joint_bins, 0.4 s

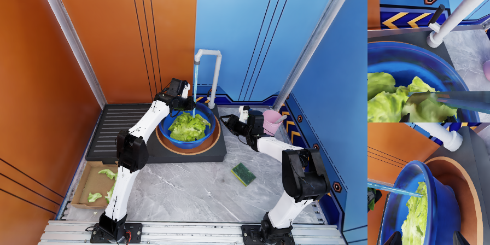R joints 6 101 58 17 -30 48, 479 -170 169, 73 58 -36, 5 -58 -82, 51. L joints -26 136 137 -44 14 -21, 551 -1 208, 54 -52 -67, -32 -86 41, 32. Camera -121 31 860, 65 1 -76, 1 -100 0

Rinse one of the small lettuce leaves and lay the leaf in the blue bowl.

128 128 128 128 128 128 140 127 137 143 124 128 125 81
